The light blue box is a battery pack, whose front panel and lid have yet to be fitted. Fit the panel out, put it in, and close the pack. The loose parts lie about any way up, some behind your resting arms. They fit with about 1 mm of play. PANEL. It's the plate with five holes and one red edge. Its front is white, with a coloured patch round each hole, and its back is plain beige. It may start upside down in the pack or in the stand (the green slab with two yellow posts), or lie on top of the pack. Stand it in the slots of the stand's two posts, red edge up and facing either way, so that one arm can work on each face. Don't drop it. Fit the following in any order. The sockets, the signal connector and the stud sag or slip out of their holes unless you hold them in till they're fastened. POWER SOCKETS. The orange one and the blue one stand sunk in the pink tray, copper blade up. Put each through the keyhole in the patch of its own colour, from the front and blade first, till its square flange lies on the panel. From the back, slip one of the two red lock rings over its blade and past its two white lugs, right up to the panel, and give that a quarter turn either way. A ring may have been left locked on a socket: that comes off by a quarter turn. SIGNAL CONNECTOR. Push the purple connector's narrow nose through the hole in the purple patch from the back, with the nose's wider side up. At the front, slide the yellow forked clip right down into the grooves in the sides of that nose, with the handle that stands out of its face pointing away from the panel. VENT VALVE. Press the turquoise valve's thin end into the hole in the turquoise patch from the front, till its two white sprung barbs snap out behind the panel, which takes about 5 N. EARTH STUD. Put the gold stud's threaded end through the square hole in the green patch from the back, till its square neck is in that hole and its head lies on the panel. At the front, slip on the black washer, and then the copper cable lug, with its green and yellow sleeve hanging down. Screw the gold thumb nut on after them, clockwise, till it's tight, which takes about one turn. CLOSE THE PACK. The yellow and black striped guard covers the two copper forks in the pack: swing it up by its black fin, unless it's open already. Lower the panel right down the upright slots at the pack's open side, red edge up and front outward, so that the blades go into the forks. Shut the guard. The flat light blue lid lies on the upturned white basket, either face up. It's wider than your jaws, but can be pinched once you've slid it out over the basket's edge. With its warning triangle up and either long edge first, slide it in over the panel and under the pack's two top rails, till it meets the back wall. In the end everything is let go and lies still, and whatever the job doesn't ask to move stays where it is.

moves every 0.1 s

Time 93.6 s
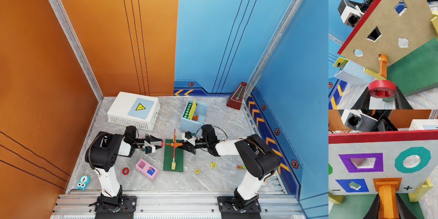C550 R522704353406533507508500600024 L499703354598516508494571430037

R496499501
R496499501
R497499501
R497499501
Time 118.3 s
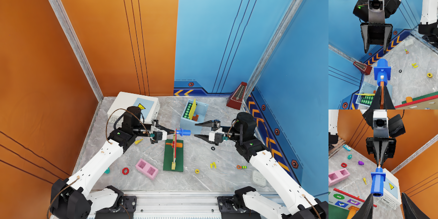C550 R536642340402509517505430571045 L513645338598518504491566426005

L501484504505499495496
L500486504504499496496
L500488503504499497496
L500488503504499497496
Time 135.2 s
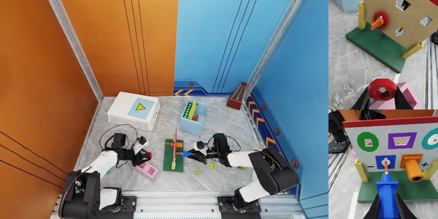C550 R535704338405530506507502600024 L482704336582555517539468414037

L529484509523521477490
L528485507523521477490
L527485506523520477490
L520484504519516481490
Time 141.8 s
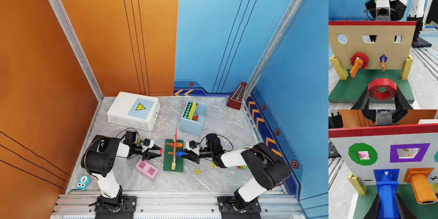C550 R525704339405531506507502600024 L498703341599513492492500400037

R491499501
R491499501
R493499501
R493499501
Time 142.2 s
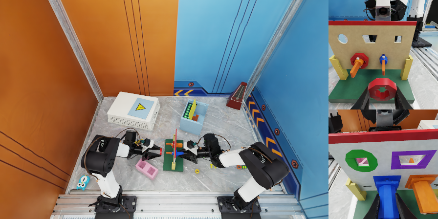C550 R522704339405531506507501600024 L498703341599513492492500400037

R492500502
R493500502
R496499502
R498499501
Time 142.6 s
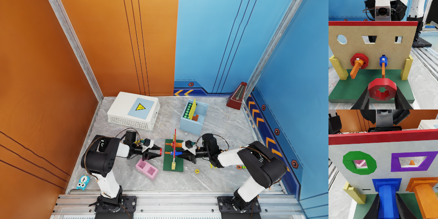C550 R521704339405531506507502600024 L498703341599513492492500400037

R498499501
hold
hold
R498499501
hold
R499499501
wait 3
R499499501
hold
L503500499
L505500498
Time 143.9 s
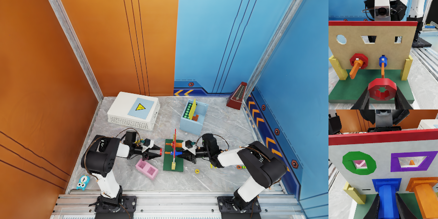C550 R521704339405531506507502600024 L498703341599513492492500400037

L508500499
L509499502
L508499504
R499499501 L507499505
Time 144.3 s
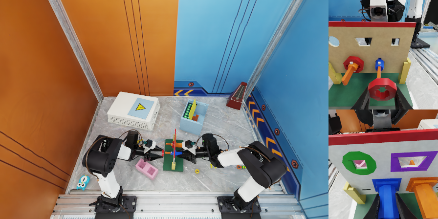C550 R521704339405531506507502600024 L500703339599513490490500400037

L506500505
L506500505
L506500504
L504500504
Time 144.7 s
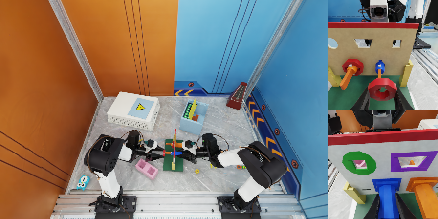C550 R521704339405531506507502600024 L502703339599513491491499400037

L502500504
L501500504
L501501503
L501501503
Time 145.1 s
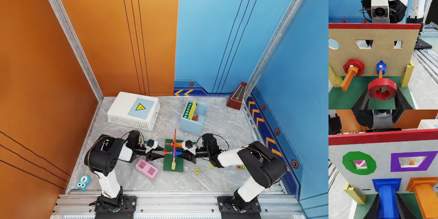C550 R521704339405531506507502600024 L503703340599513491491500400037

L501501503
L500501502
hold
R499499501
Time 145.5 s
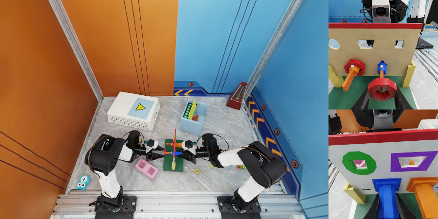C550 R521704339405531506507502600024 L503703340599513492492500400037

hold
hold
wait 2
L503500500
L507501500
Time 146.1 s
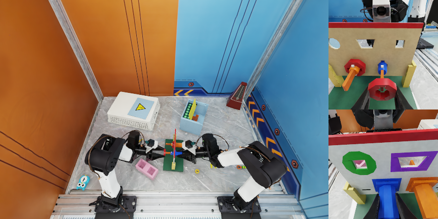C550 R521704339405531506507502600024 L503703340599513492492500400037

L511501500
L513500500
L509498501
L508497501
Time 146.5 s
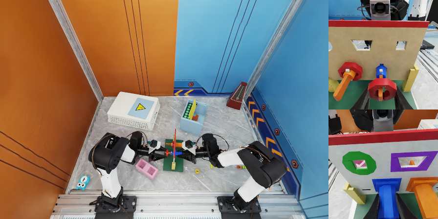C550 R521704339405531506507502600024 L507704339599514491491500400037

L507497502
L508498501
L508499501
L507498502
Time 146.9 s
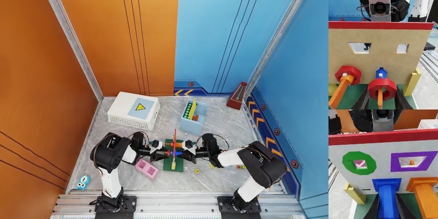C550 R521704339405531506507502600024 L509704339599514491491499400037

L507498502
L507498502
L506498502
L504498502
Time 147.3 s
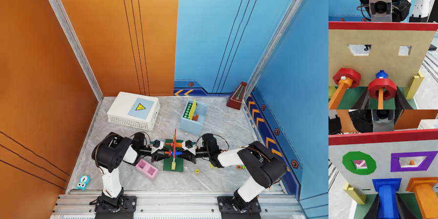C550 R521704339405531506507502600024 L510704339599514492492499400037

L503498502
L502498501
L502499501
L502499501
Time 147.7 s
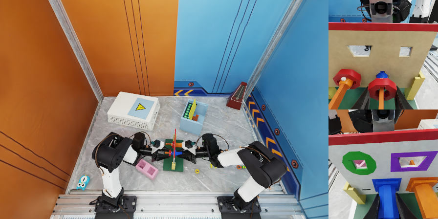C550 R521704339405531506507502600024 L510704339599514492492500400037

L501499501
hold
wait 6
L503499500
L506499499
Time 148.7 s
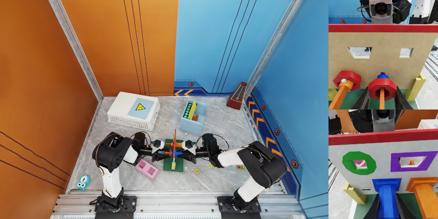C550 R521704339405531506507502600024 L511704340599514492492500400037

L508500499
L509500499
L509499499
L509499499
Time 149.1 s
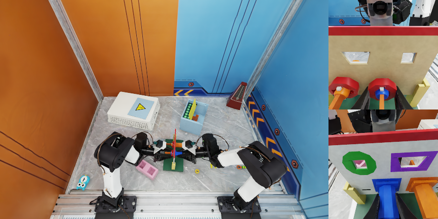C550 R521704339405531506507503600024 L514704339599514492492501400037

L506499500
L504500500
L504500500
L504500500
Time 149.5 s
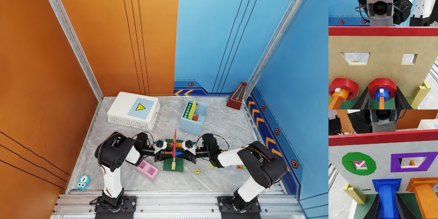C550 R521704339405531506507503600024 L514704339599514492492500400037

L503500500
R498499501 L503500500
R498499501 L503500500
R498499501 L503500500
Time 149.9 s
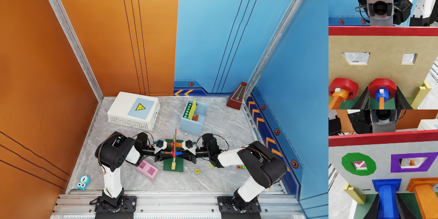C550 R521704339405531506507503600024 L514704339599513492492500400037

R498499501 L503499499
R498499500 L503499499
R498499500 L503499499
R498499500 L503499499
R498499500 L502499499
R498499500 L503499499496500500490
R498499500 L502499499490499501490
R498499500 L503499499483499501490
R498499500 L503499498478500502490
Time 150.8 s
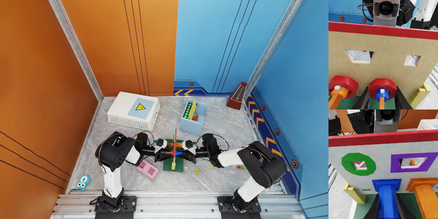C550 R521704339405531506507503600024 L515704339599513492493493401037

R498499500 L503499498474500502490
R498499500 L503499498472500502490
R498499500 L503499498471500502490
R498499500 L503499498470500503490
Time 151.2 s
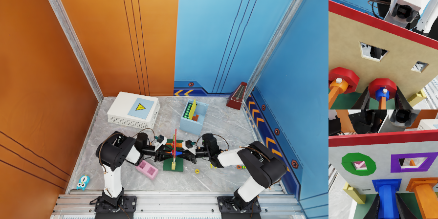C550 R521704339405531506507503600024 L515704339599513490495466406037

R498499500 L503499498470500503490
R498499500 L503498498470500503490
R498499500 L503498498470501502490
R498499500 L503498498470501502490
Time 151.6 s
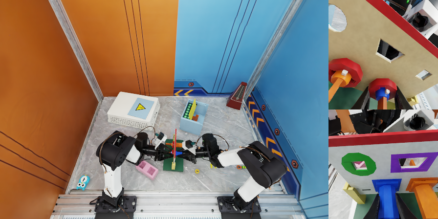C550 R521704339405531506507503600024 L515704339599512487497441419037

R498499500 L503498498470501502490
R498499500 L503498498470500503490
R498499500 L503498498470500503490
R498499500 L503498498470500503490
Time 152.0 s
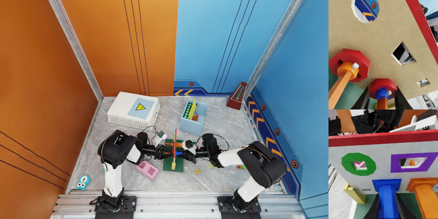C550 R521704339405531506507503600024 L515703339598510485499421439037

R498499500 L503498498471500502490
R498499500 L503497498471500502490
R498499500 L503497498471500502490
R498499500 L503497498471500502490
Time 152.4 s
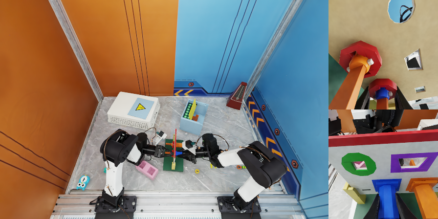C550 R521704339405531506507503600024 L515703339598507484501407463037

R498499500 L503497498472500502490
R498499500 L503497498472501502490
R498499500 L503497498475501502490
R498499500 L503497498477501502490
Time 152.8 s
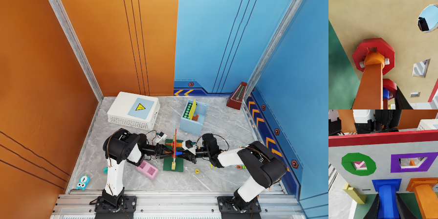C550 R521704339405531506507503600024 L515703339598505482503401488037

R498499500502500500514 L503497498484501502514
R498499500502500500514 L503498498490501501514
R498499500502500500512 L503498498496501500513
R502501501 L501498499
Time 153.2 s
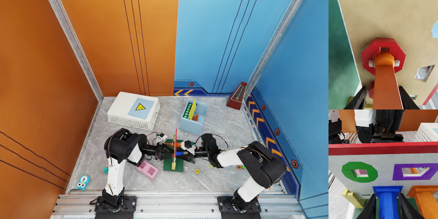C550 R519703339405530506507499600036 L515703339598504482504400500050

R504503500 L500497499
R504504500 L500497499
R503504499 L500498499
R503503498 L500498499
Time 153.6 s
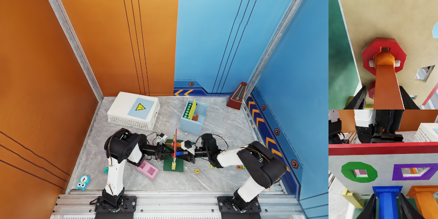C550 R519703340405530507507499600036 L515703339598504482504400501050

R512503497 L488497501
R519502496 L478496501
R520501494 L474495501
R518497490499497500500 L470495501
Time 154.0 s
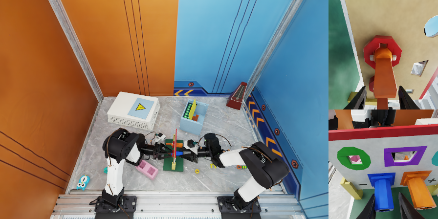C550 R524705341406532509510501599036 L513703340598504482504400500050

R515495490500496501500 L472496499
R514496490500496501500 L475498497
R512497489500496501500 L478499496
R510498489500497501500 L480500496
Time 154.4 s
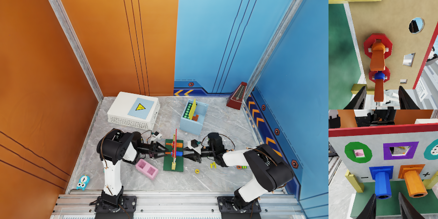C550 R528704341405532508509501600036 L507701341598504482503400498050

R507497490500497501500 L483500496
R504497490500497501500 L483500496
R502497491500497501500 L483500496
R501497492500497501500 L482499497
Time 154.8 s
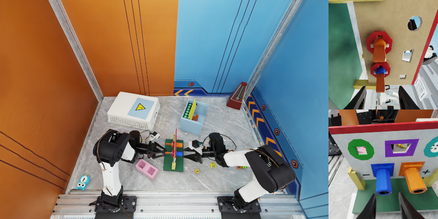C550 R530704340406532508509501600036 L504702341598504482504400499050

R501497492500497501500 L484498497
R501496493 L487498497
R501497494 L490497497
R501498496 L491497498
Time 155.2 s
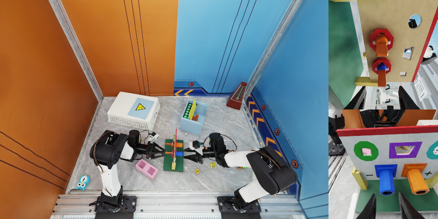C550 R530703338405531506507501600036 L503702340598505482505400499050

R501500497 L491496498
L491495499
L493495499
L496497499
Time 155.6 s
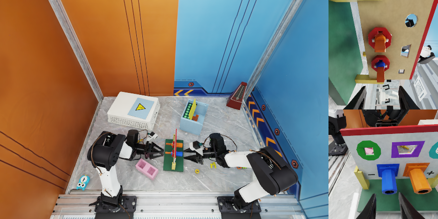C550 R530703338405531505506501600036 L501701340598504482504400499050

L498499499
hold
hold
hold
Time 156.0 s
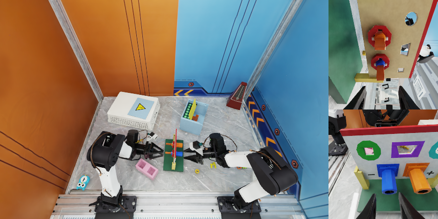C550 R530703338405531505506501600036 L500701340598503481503400500050

hold
hold
hold
hold
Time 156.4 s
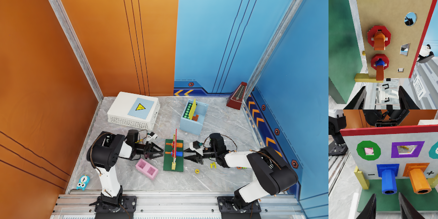C550 R530703338405531505506501600036 L500701340598503481503400499050

L498501507497496503500
L495502513495492505500
L491505522491487509500
L488510528488482512500
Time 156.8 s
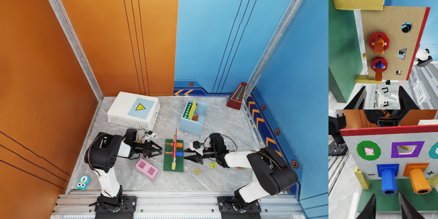C550 R530703338405531505506501600036 L498700344599506488506400502050

L485513530484480514500
L483516529482479515500
L481517528481478515487
L479518526481478516487
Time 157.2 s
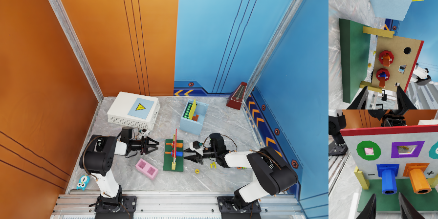C550 R530703338405531505506501600036 L493702352598517505516403517041

L476520524480478515493
L474520523480478515500
L472520520480478515500
L471520516480478515500
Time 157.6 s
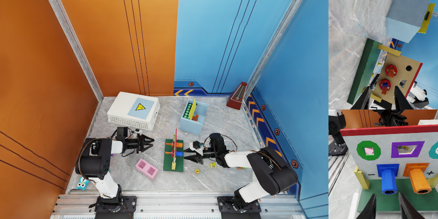C550 R530703338405531505506501600036 L486705358594529519522408533038

L469519513480478515500
L467519511479478514500
L465519508479478514500
L464520506479478514500
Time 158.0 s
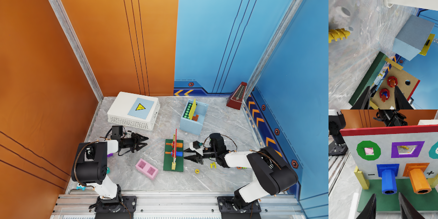C550 R530703338405531505506501600036 L475708362583545533524418552038

L463519501478478514500
L462519499478478514500
L461518495478478514500
L460517492478478514500
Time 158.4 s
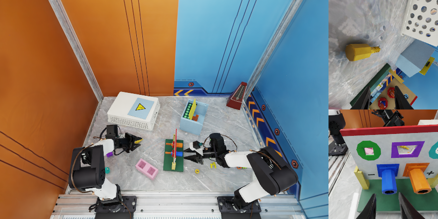C550 R530703338405531505506501600036 L466710363572558539522429567038

L460516487478478514500
L460515484478478514500
L459515480477478514500
L459514478477478514500
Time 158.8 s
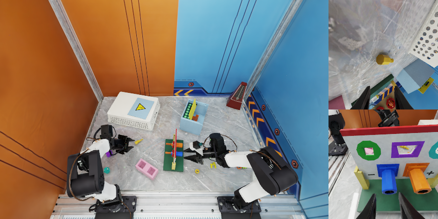C550 R530703338405531505506501600036 L453712360554574540514445582038

L459513474477478514500
L460511470477478513500
L460509466476478513500
L461507463476478514500
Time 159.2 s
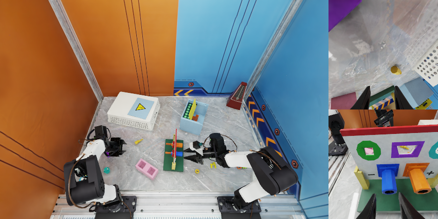C550 R530703338405531505506501600036 L442713353538585536502460592038

L462505459476479514500
L463504455475479514500
L464502452475479514500
L467501451475480513500
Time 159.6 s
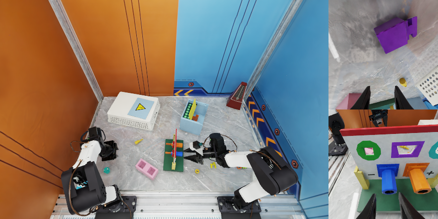C550 R530703338405531505506501600036 L432712343523594526488476596038

L476501459480485510500
L479500461481486510500
L482499463482488509500
L482498465483488509500
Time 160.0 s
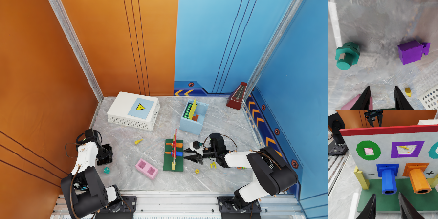C550 R530703338405531506506501600036 L426710335513598517479486597038

L483498468484489508500
L488500474487492507500
L490500477488493506500
L491499478489493506500
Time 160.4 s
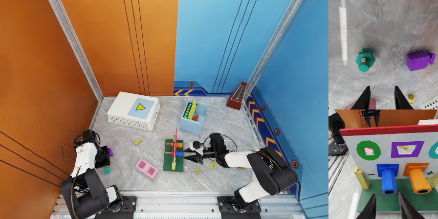C550 R530703338405531506506501600036 L424709330509599510474492596038

L490499479489493506500
L490499480490493505500
L491499480490493505500
L491498480490494505500
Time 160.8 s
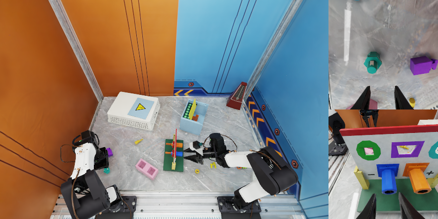C550 R530703338405531506506501600036 L422708327506600507471495595038

L492498481490494505500
L493499484491495505500
L494500486492496504500
L495501487493496504500
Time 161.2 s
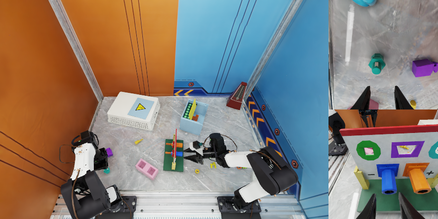C550 R530703338405531506506501600036 L421708326505600505469497595038

L495501488493496504500
L495501489494497504500
L495501489493497503500
L496501490494497503500
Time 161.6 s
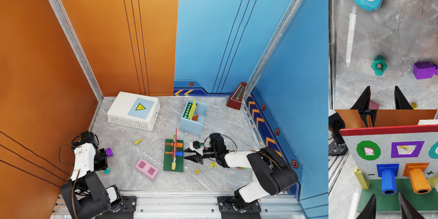C550 R530703338405531506506501600036 L421708324503600502468499595038

L497501493496498502500
L498501496497499501500
hold
hold
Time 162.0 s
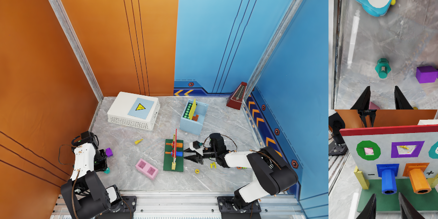C550 R530703338405531506506501600036 L420708323501600499466501594038

hold
hold
hold
hold
R498486501500499501500 L500510500501503500500
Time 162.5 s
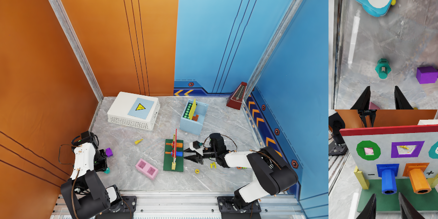C550 R530703338405531506506501600036 L420708323501600499466502594038

R496472501500497502500 L499519500501506500500
R492459503499495503510 L499522499501506500500
R489454502498493504510 L499521499501506499500
R488458498495491504506 L499516501502505500500
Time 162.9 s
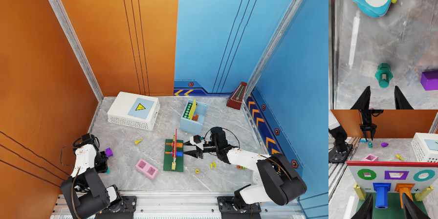C550 R528690341404527505504495600046 L419713322501600499469502595038

R488462494493489504500 L499514501502504500500
R487462494492488505500 L501514500501504500500
R485460493492486506500 L501513500501503499500
R483459493492485507500 L502511500
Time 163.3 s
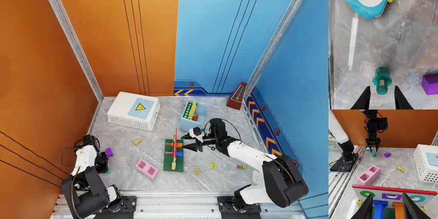C550 R524676343402521497496495600046 L419715323501600499470501596038

R482460493492484507500 L502510499
R482463495491484506500 L502510499
R481466496491483506500 L503509498
R481466496491483506500 L503507498
